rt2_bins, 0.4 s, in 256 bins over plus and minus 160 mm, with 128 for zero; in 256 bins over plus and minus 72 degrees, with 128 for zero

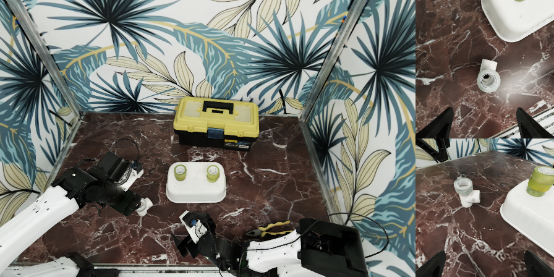R 147 -4 94, 63 67 -39, 73 -69 1, 89. L 211 178 157, 28 -17 -95, -51 -86 0, 77. Camera -115 -58 883, 62 -2 -78, 0 -100 3

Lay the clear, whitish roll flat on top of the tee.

0 128 128 128 128 128 128 0 138 116 89 128 126 128 73
